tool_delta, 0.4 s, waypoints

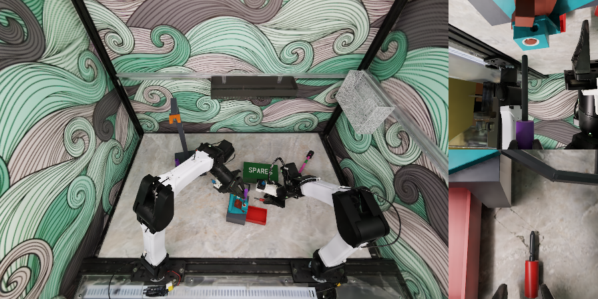R 190 847 407, -56 82 11, 22 2 97, 25. L 71 697 353, 67 63 -40, 51 1 86, 13. Camera 879, 0 77 64, 100 0 0

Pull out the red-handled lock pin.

R533464437500506496501 L503503505499500503487
